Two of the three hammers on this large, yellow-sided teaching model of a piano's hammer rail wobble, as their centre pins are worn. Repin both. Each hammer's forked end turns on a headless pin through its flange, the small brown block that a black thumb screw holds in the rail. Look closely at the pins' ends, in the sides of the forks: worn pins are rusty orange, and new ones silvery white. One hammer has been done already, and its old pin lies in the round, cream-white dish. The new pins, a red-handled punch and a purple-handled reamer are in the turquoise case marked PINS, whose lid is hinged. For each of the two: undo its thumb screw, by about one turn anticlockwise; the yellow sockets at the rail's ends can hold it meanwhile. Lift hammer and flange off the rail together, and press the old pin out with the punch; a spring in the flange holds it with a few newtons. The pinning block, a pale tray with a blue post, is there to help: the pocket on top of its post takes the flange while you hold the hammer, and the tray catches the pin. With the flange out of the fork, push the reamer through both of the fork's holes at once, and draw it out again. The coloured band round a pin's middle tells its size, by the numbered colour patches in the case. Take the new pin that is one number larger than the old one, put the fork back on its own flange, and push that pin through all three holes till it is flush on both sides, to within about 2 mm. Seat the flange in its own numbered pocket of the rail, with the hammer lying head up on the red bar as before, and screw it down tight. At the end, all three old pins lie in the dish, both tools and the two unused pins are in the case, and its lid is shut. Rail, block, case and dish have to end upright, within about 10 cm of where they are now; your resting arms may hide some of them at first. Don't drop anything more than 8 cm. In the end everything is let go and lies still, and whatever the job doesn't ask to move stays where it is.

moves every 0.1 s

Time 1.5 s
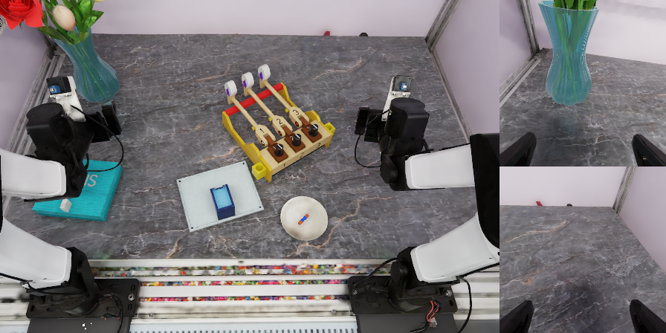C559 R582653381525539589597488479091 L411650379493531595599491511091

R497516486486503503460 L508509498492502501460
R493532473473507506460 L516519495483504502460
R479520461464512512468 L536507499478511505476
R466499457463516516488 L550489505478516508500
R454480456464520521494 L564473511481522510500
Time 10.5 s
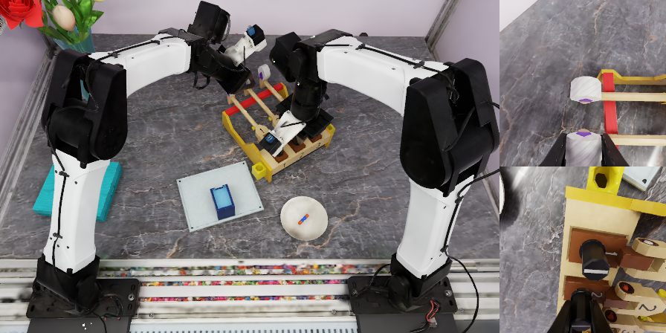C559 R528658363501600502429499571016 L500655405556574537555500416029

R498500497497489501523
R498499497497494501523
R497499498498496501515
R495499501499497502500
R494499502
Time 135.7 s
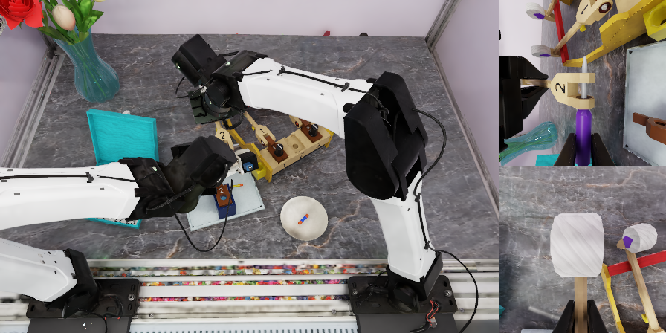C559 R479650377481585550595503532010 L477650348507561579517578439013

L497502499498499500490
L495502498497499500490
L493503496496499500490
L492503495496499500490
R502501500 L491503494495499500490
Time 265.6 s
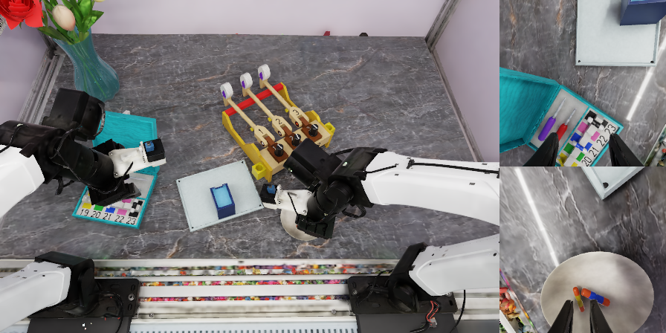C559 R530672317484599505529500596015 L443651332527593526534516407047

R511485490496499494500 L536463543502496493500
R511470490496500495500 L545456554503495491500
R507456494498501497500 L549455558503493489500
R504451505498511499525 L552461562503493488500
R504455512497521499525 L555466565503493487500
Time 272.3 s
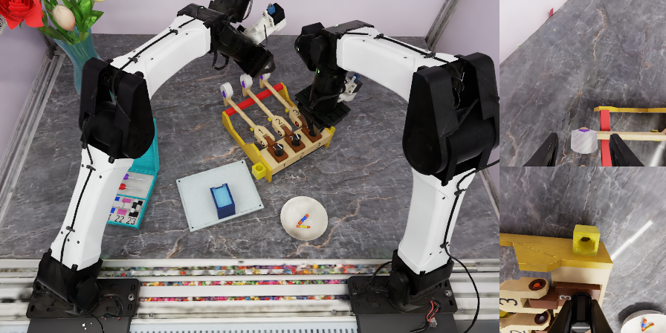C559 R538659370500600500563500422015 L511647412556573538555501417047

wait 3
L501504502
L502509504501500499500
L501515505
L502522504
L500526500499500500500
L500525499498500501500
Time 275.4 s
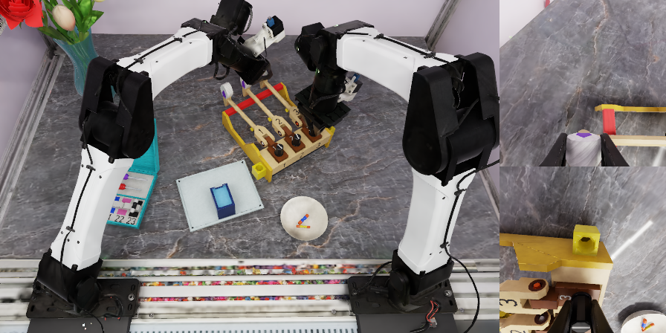C559 R538659370500600500563500422016 L511654412556573538555501417029

L500503500
L500503500
R500500500500485500500 L500502500
R500500500500471500500 L500502500
R499500500500449499500
R499499500500433499500
R499499499500423499500
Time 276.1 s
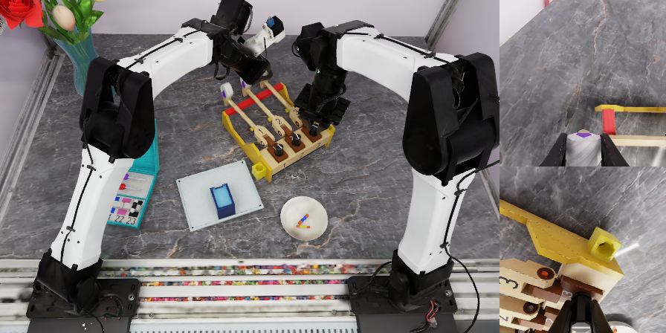C559 R538659370500600501591500458016 L511654412557573538555500417029

R499499500500419499500
R499499499500417499500
R500499499500416499500
R500499499500415499500
R500499499500415498500
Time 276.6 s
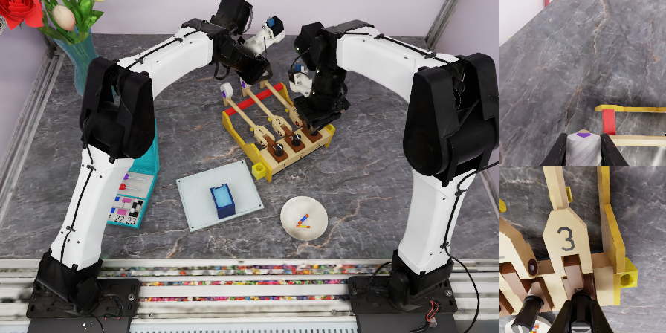C559 R538658370500600501586500552016 L511654412557573538555500417029

R501499498500415498500
R501499498500415498500
R501499498499415498500
R502499499499416498500
R502499499500417498500
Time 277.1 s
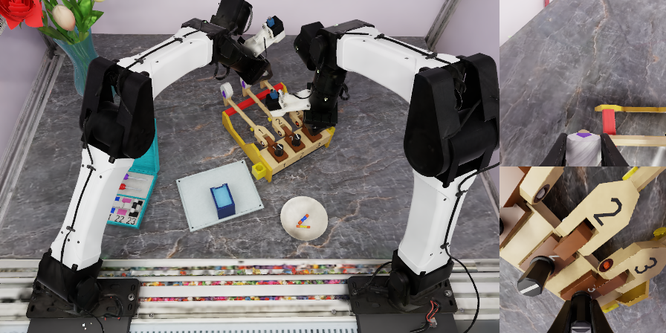C559 R538658369500600501503499600016 L511654412557573538555500417029

R502500499500418498500
R502499500500433499500
R502500500500447499500
R502500500500466499500
R502500501500480500500
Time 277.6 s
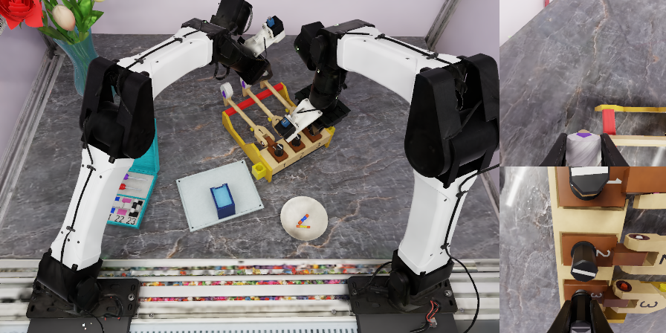C559 R538658369500600502439499579016 L511654412557573538555500417029

R502500501499489500523
R502500501499494500523
R502500501500497500515
R502499502
R501499502
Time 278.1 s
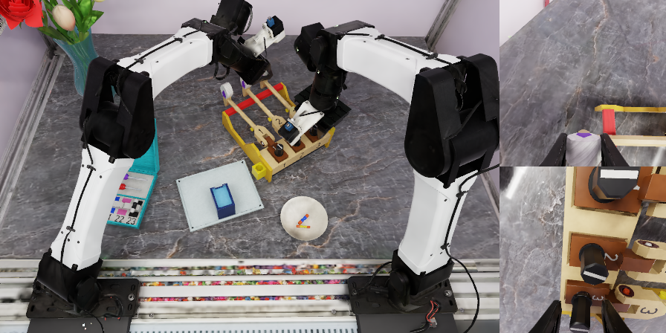C559 R538658369500600501433500575037 L511654412557573538555500417029

R501499502
R500499502500515500500
R500499502500530500500
R499499502500551501500
R499499502500567501500
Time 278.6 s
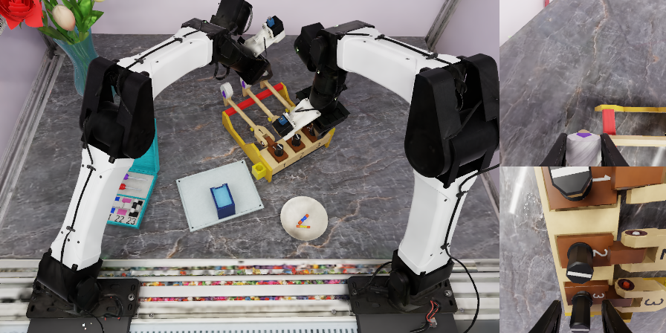C559 R538658369500600501456499590037 L511654412557573538555500417029

R499499502500577501500
R499498502500581501500
R499499502500583501500
R498499503500583501500
R498498504501584501500
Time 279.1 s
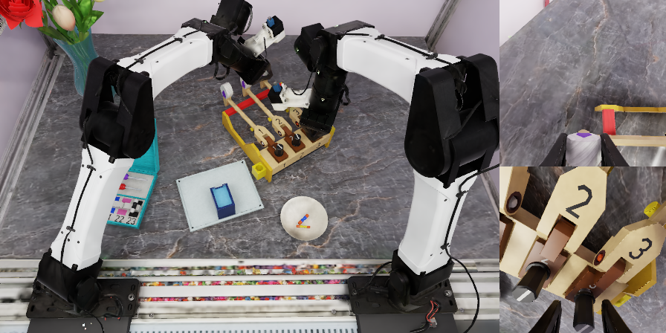C559 R538658368501600500537500593037 L511654412557573538555500417029

R498498504501584501500
R498498505501585501500
R498498506501585501500
R498498506502585501500
R498498506502584501500
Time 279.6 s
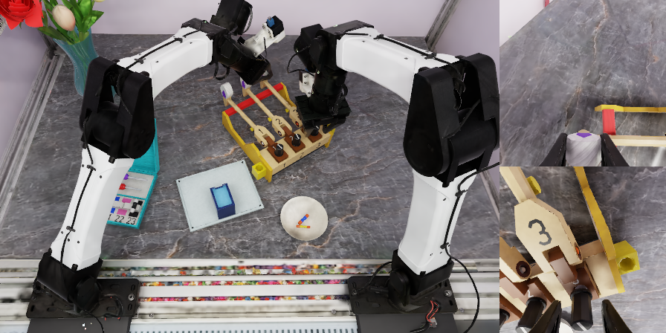C559 R539658368501600498599499511037 L511654412557573538555500417029

R498498506502584501500
R498498506502584501500
R498498506502585501500
R499498507502585500500
R499497507502584500500
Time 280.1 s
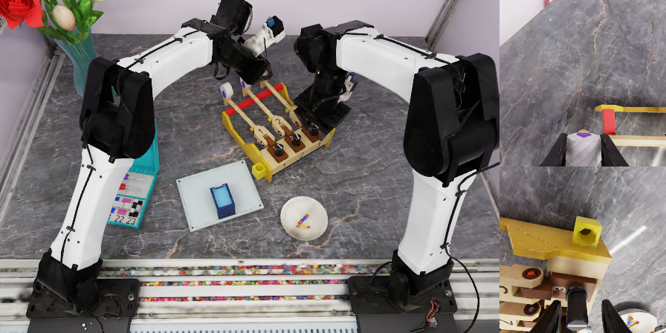C559 R538658367500600498565498424037 L511654412557573538555500417029

R500497508502583500500
R500498508503568500500
R500498508502554500500
R501498508503535500500
R501498508503522500500
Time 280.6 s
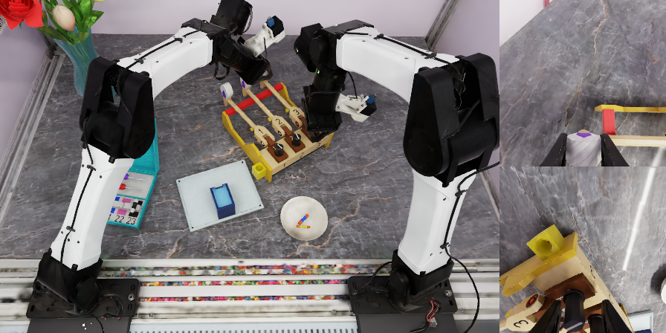C559 R538658368499600498504498400037 L511654412557573538555500417029

R501498508503513500494
R501498507502508500494
R501498507502505499488
R502498506502504499488
R502498506502503499488
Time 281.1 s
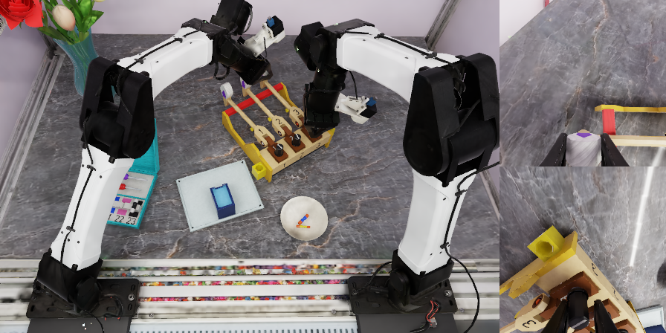C559 R537658369498600499496499400021 L511654412557573538555500417029

R502499504501502499488
R502500503501501499489
R502501500500500499491
R502501499500499499492
R502501499500499499495
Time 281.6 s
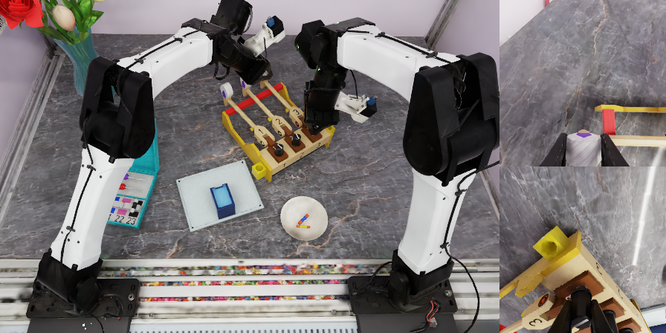C559 R537658370498600500494500400015 L511654412557573538555500417029

R502501499500499499504
R502501499
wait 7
R501500499500486499500
R501500499500471499500
R501500500500450498500
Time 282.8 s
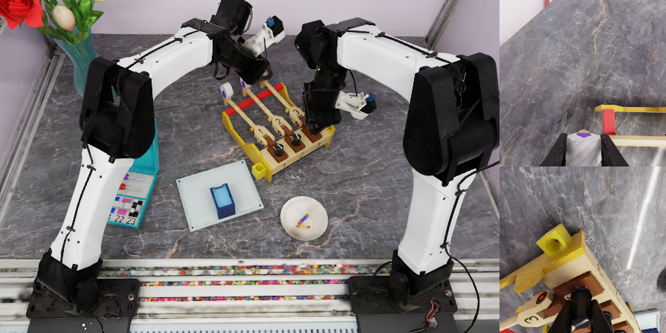C559 R537658370498600500504500400016 L511654412557573538555500417029

R501500500500435498500
R501500500500427498500
R500500500500423498500
R500500501501421499500
R499500501501420499500
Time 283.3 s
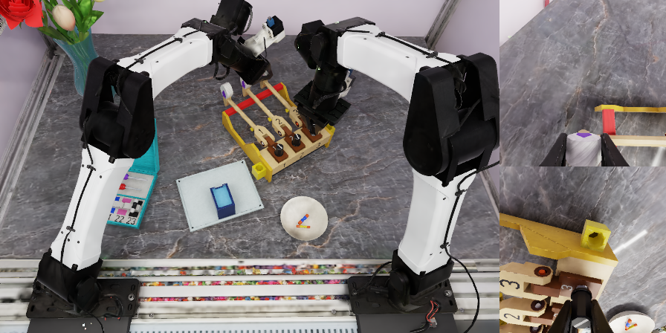C559 R538657369499600499581500442016 L511654412557573538555500417029

R499500502501419499500
R499500501501419499500
R498500501501419499500
R497500501501419499500
R497500501500419499500
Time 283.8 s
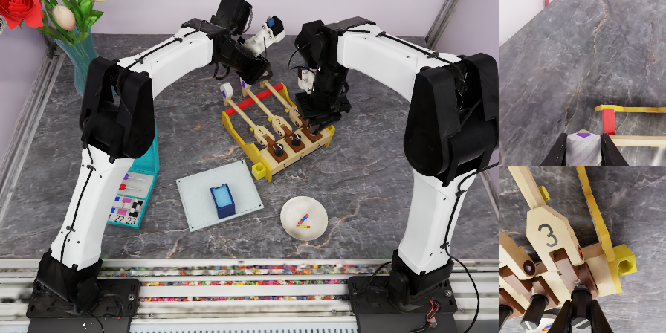C559 R538657369500600499594500533016 L511654412557573538555500417029

R497500501500419500500
R497499501500419500500
R497499500500419500500
R496499499500420501500
R496499499499422501500
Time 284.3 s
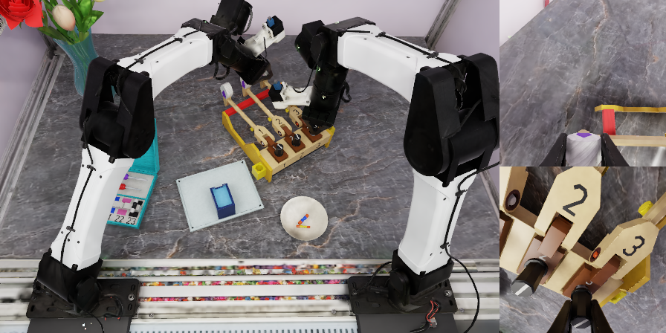C559 R539657369502600500527499596016 L511654412557573538555500417029

R496496498499435501500
R496492497499448501500
R496489496499456502500
R497486496498460502500
R497484495498462502500
